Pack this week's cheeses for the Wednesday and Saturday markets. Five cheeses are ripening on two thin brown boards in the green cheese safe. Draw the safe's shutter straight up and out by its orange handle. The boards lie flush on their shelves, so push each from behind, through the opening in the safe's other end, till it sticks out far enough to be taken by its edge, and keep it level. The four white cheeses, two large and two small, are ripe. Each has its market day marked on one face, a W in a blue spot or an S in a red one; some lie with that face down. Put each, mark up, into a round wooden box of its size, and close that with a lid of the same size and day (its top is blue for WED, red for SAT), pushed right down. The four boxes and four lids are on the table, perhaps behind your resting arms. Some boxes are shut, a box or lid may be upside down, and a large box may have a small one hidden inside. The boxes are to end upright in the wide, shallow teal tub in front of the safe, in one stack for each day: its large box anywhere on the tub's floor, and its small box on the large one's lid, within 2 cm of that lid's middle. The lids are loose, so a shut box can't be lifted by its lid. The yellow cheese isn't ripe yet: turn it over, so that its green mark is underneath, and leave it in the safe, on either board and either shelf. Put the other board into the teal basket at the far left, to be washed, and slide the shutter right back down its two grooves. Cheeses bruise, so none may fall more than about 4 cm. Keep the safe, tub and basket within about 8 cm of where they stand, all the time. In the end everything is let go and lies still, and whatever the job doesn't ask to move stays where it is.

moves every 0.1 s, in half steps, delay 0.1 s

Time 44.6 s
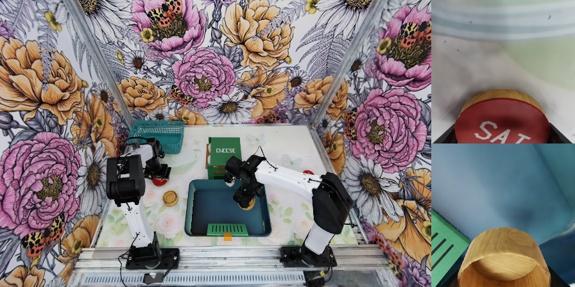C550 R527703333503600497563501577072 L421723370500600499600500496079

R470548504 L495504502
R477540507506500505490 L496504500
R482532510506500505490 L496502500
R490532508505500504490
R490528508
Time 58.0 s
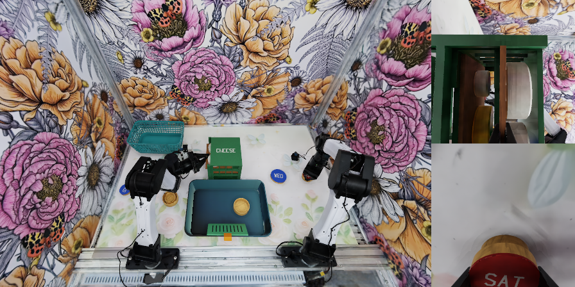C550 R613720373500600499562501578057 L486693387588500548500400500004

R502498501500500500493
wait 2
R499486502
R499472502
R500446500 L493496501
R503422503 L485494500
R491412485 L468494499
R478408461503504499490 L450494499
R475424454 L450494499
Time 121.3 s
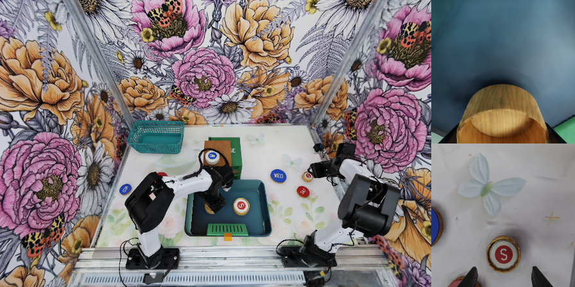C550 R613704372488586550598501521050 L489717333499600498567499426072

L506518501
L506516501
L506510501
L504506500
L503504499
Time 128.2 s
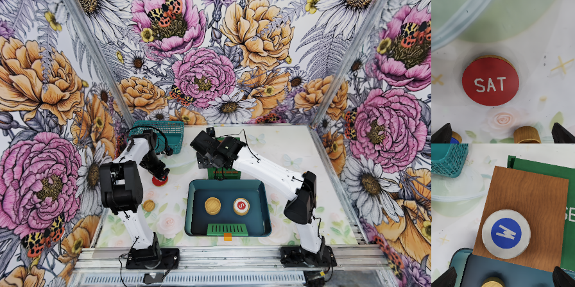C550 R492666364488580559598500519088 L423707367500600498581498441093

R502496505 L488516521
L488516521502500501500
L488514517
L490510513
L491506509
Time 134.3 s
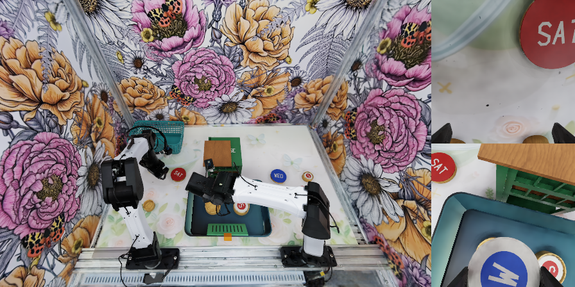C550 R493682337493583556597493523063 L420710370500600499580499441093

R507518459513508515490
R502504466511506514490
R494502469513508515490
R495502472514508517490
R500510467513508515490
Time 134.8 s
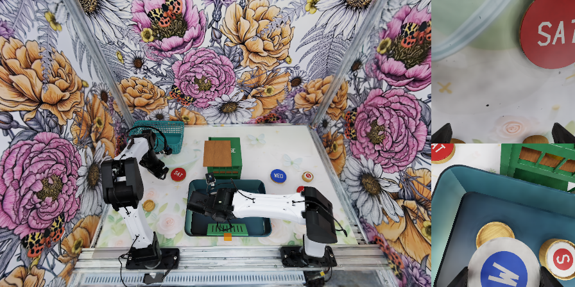C550 R494693329492582556597494522063 L420710370500600499580499441093

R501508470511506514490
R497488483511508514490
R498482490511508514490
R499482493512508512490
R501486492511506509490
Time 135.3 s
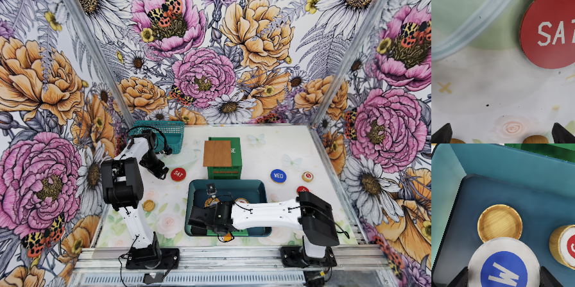C550 R494700322491582557597496522063 L420710370500600499580499441093

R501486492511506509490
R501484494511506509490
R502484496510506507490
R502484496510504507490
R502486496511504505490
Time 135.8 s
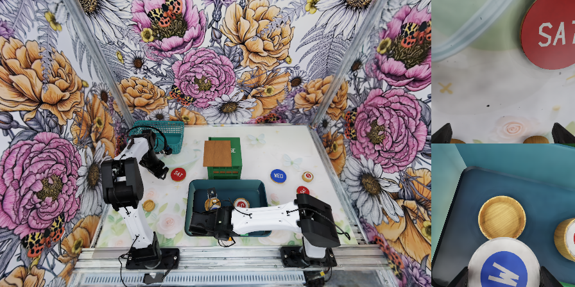C550 R494702319490581557598497521063 L420710370500600499580500441093

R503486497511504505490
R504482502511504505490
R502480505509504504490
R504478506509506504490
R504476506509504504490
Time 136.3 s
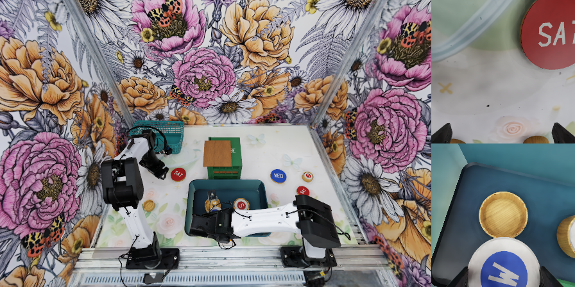C550 R494704318489581557598498522063 L420710370500600499580499441093

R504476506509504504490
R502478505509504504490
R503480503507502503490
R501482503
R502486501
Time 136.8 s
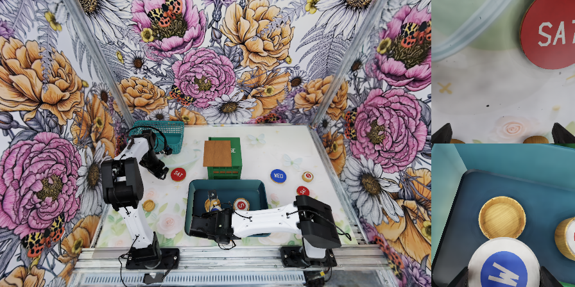C550 R494702319489579561598498520063 L420710370500600499580499441093

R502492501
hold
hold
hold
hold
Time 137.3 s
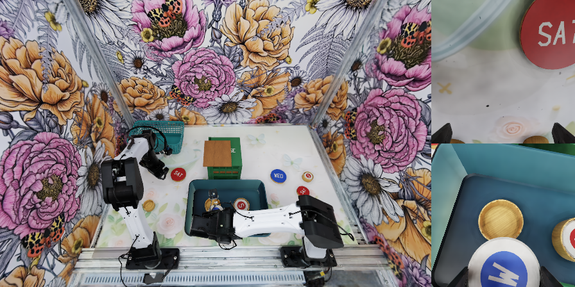C550 R494701319489578562598498520063 L420710370500600499580499441093

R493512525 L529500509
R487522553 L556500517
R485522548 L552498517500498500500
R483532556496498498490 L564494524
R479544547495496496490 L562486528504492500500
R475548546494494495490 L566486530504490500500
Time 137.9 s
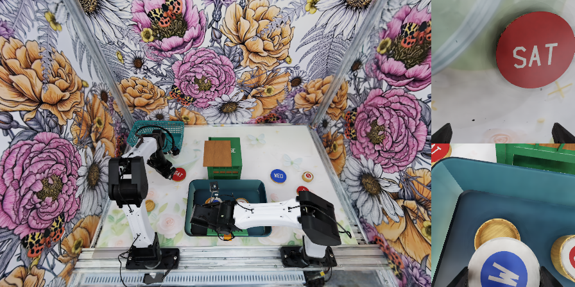C550 R494700327489577563599500517063 L428712371500600497579498439093

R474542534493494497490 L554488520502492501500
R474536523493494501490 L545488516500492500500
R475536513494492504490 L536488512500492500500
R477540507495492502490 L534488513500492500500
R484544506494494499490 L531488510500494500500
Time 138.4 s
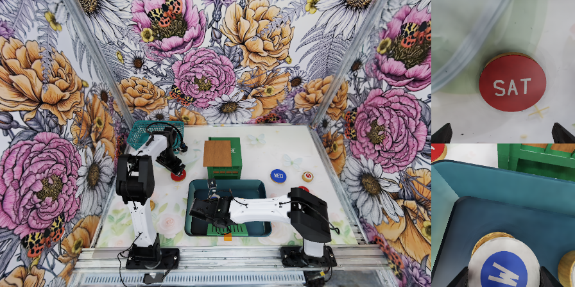C550 R492704333489577563598499518063 L439711376499600498581500442093

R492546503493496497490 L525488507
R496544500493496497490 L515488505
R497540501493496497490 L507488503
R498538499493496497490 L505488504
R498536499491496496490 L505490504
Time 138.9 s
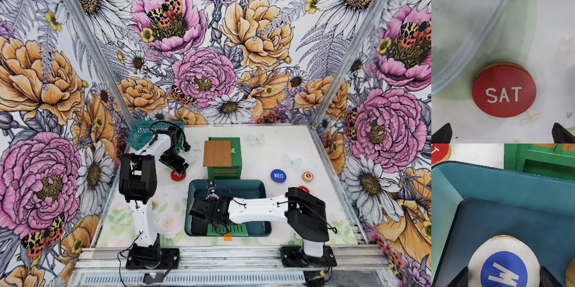C550 R491706333488577563598500519063 L442711376499600498582499443093

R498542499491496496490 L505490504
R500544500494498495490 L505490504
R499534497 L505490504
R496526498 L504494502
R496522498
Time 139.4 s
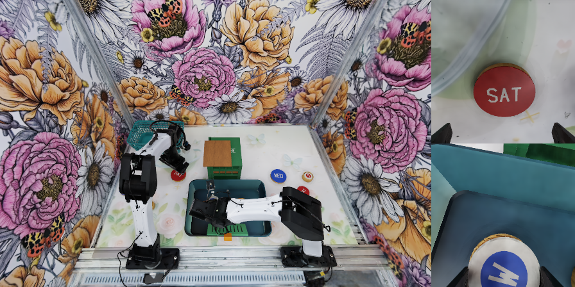C550 R491711334489578561598498519063 L443710377499600499582500443093

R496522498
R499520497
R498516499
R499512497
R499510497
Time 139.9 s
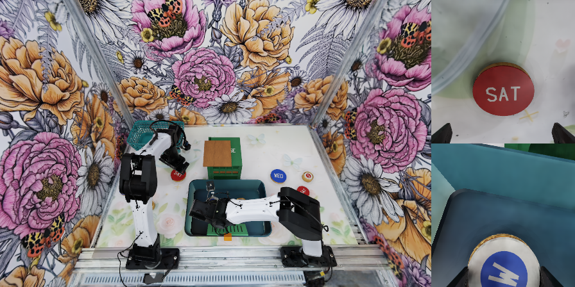C550 R491712334489578561598499519063 L443710377499600498583499443093

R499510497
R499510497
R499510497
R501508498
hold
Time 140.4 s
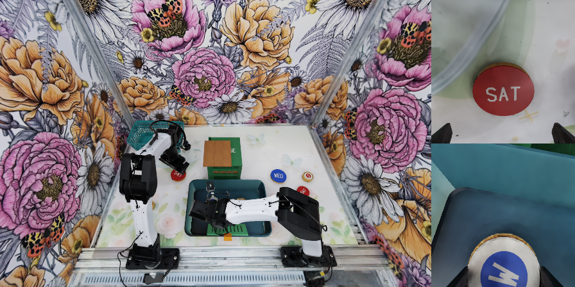C550 R491714334489579561598499519063 L443710377499600498583499443093

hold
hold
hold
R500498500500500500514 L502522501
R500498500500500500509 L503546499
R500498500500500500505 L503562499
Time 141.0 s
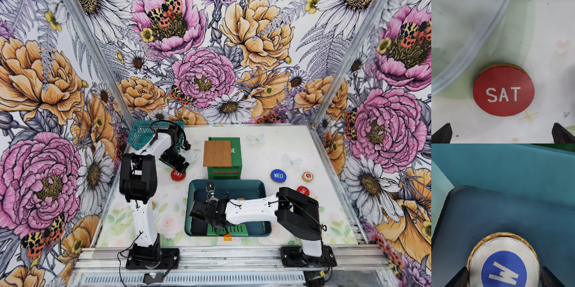C550 R491714333489579560598499520070 L443711377499600499582500443093

L503570497
R500486500 L504564502
R500472500 L502554505
R502442501 L502536505
R503414503 L500522504
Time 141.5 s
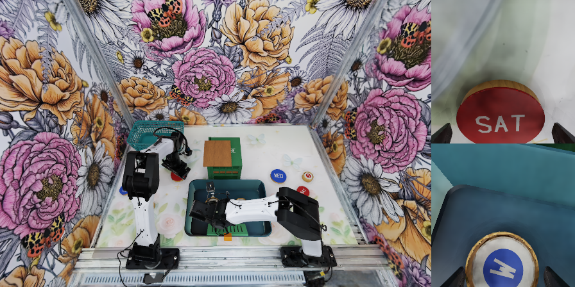C550 R491714333490579560598498520072 L443722377499600497582499443093

R526412516497500503500 L501512503
R556424527492500503500 L501510498
R578444536487500501500 L501510494
R589470532482500496500 L499510493
R585486525481496494500 L499508493
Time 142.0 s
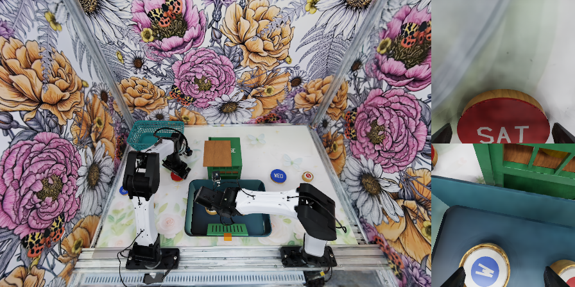C550 R497702338489580559598500518072 L444723378499600499582500443093

R582492522480494495500
R559492511484492497500
R558486513485492500500
R559486516485492500500
R575486519483494499500
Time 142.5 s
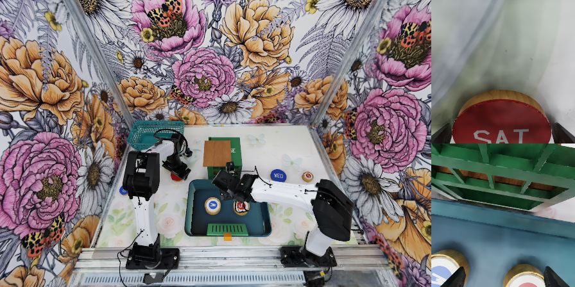C550 R513701346493586550599499516072 L444724377499600498582500443093

R560486514487494501500
R556486512487492501511
R560488514485492500511
R571488519483492499506
R558488513487494501500
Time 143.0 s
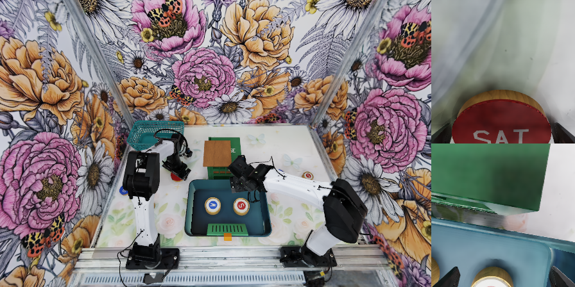C550 R527700353495590543599499516082 L444724377499600498582500443093

R555488510487492501512
R557486510484490501512
R569486518482492501506
R554482516488494501500
R545476516489492504500
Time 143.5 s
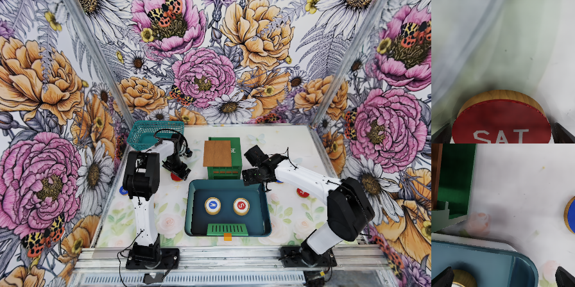C550 R542701359498594534599498513093 L444724377499600498582500443093

R546476521488490503500
R559476529485492504500
R548482524488494501500
R547492517486490502500
R548496515482490501500
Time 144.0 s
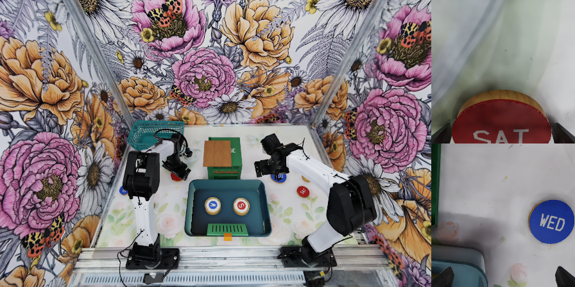C550 R555698365498596528599498513093 L444724377499600498582500443093

R559494525481490502500
R548492520486494502500
R541510512479492502500
R533524509476492500500
R532532512475492502500
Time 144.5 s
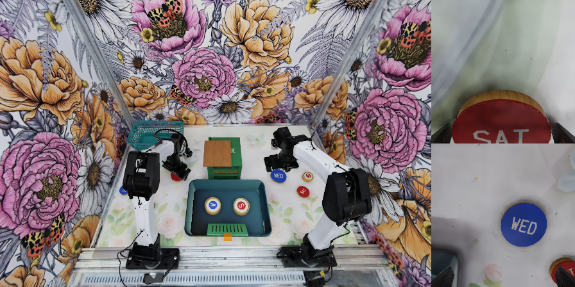C550 R567698370500598520599498513093 L444724377499600498582500443093

R533530509477496503500
R517512501483496503500
R507506499488496503500
R503508499488496503500
R503512499488496503500
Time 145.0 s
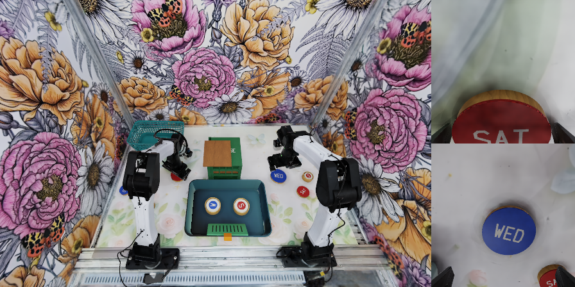C550 R573705374501600508599497515093 L444724377499600498582500443093

R505514498488498503500
R503510497488500503500
R503506497489500504500
R504506500489500504500
R503508497489500504500
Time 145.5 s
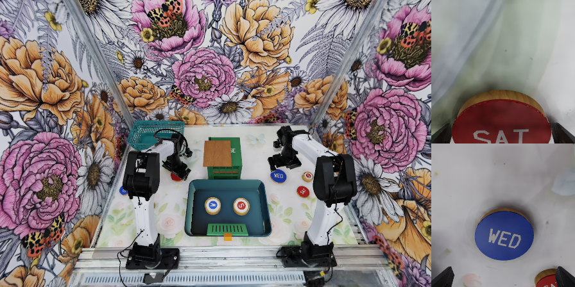C550 R575709375502600503599497516093 L444724377499600498582500443093

R502504496491500505500
R496500494493500506500
R494494493496498505500
R492494494496498505500
R492494494496500505500
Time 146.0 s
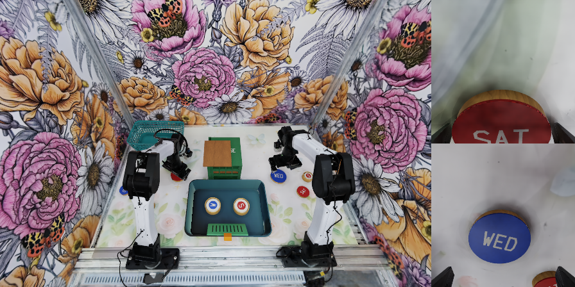C550 R577710375502600501599498516093 L444724377499600498582500443093

R492494494496500505500
R494496495496500505500
R495498496
R497500497
hold
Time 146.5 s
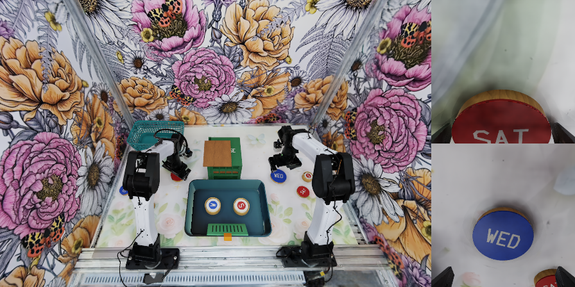C550 R576709375501600499599499516093 L444724377499600498582500443093

hold
hold
hold
hold
R502522501 L500498500500500500478
R502546501 L500498500500500500478
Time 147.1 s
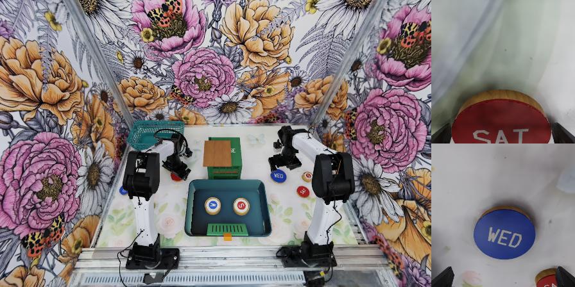C550 R576710374500600498599500516093 L444724377499600498582499443088

R500564500 L500498500500500500488
R501572498 L502498501500500500493
R499564502 L501484503502500501493
R499556506 L501470503503500499493
R499536506 L501442503
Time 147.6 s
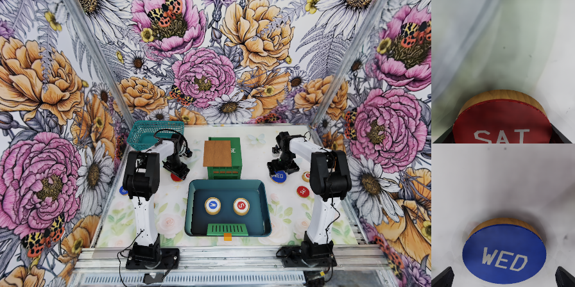C550 R576720374500600497599500516093 L443724376499600497582499443079

R500522504 L502416505
R499512502 L502426510
R499510497 L506426492
R500510496 L509430471
R501508494 L512422459
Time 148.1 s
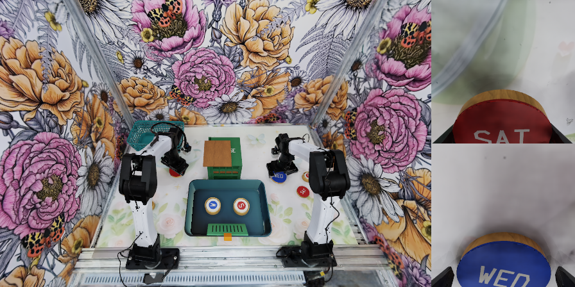C550 R576723375500600499599500516093 L444712376500600500582500443079

L512438473499502497490
L514438469
L516438465
L521426454501502498490
L518436464
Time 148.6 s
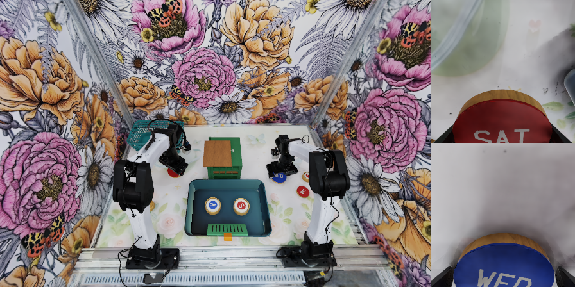C550 R576724374500600499599500516093 L446700368500600499582499442079

L528444462502502496490
L537452457
L547450449502500496490
L538460460
L543472458
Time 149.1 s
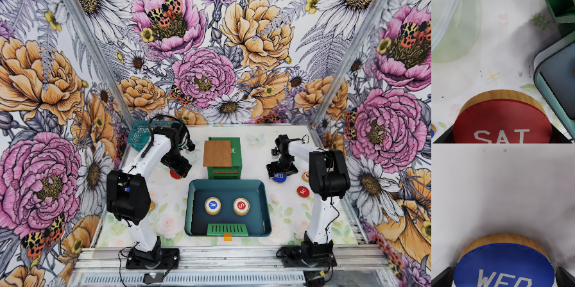C550 R576724374500600498599500516093 L453688360502600501580499440079

L554488454497498497490
L566496447
L553496460
L551496464501496498490
L554500463501494498490
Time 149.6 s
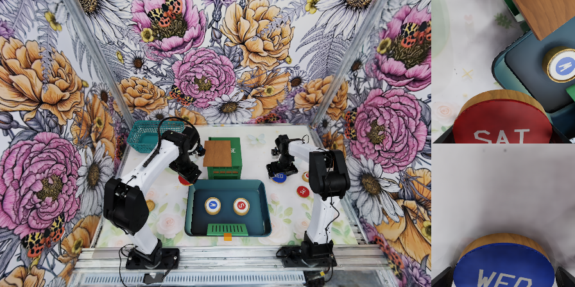C550 R576724374500600498599500516093 L464685351503600501578498438079

L566502455
L556502468503496497490
L554502472503494497490
L559502472504492495490
L572500467506494496490
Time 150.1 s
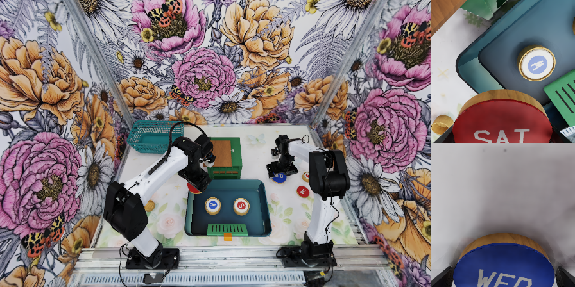C550 R576724374500600498599500516093 L475685341503600500578497437079

L560500474506496496490
L559502476506494496490
L563502478506492496490
L575502470506494496490
L564504481506496496490
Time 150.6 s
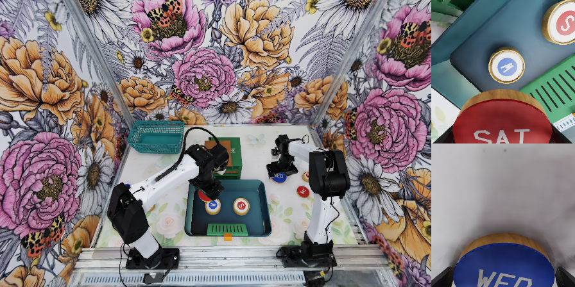C550 R576724374500600498599500516093 L487685332505600500577496436079

L567514493506494496490
L574528501506492496490
L589538498506494496490
L573532503508496497490
L570540514509496495490
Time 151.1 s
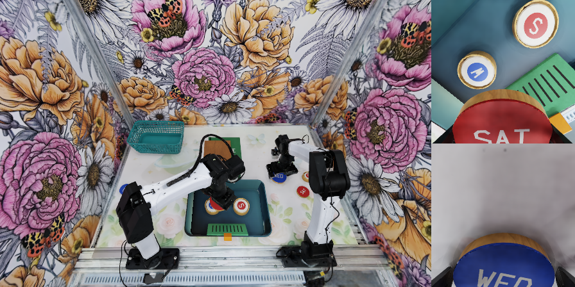C550 R576724374500600498599500516093 L498688326505600500576496436079

L568544524509496495490
L569552527509496495490
L567552526509498495490
L553536524509498495490
L544530524509498495490
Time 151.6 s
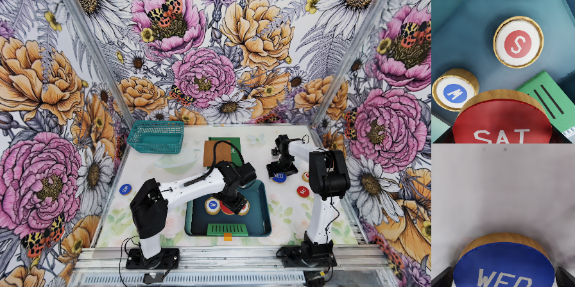C550 R576724374500600498599500516093 L508696325507600500577495436079

L540526523509498495490
L538528522508500497490
L537528521508500497490
L535526520507500499490
L533524519507498499490
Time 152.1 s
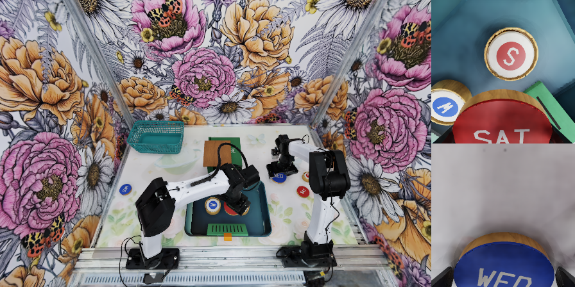C550 R576724374500600498599500516093 L512700326508600501577495436079

L533524519507498499490
L530524520507500499490
L527520519507500499490
L524514520507500499490
L520512518507500499490
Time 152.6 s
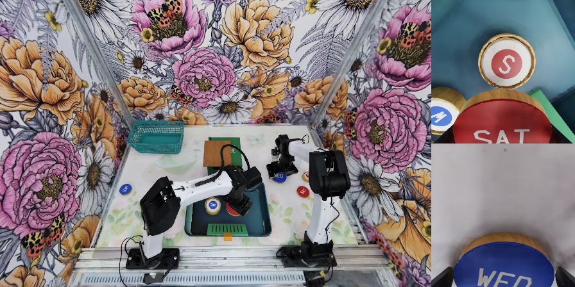C550 R576724374500600498599500516093 L514703326508600501577495436079

L520510518507500499490
L519512517506500501490
L517512516506500501490
L514510513
L507506508
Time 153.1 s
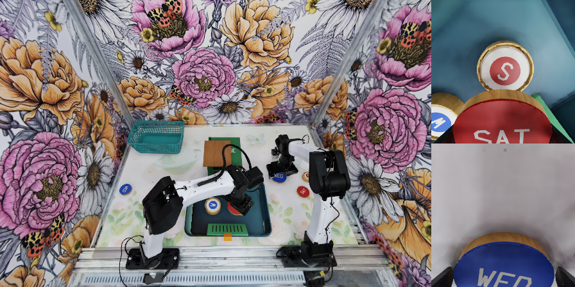C550 R576724374500600498599500516093 L516704327508600503576496436079

L504500506
L503500503
hold
hold
hold
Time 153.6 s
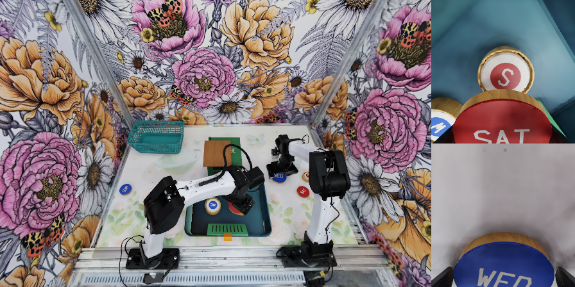C550 R576724374500600498599500516093 L517704328508600504576496436079

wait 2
R499500502500500500478 L506518507
R500500500500500500478 L511538514
R500498500500500500488 L518552519
R499498502500500500493 L519556522
R499488502500500500493 L516544518
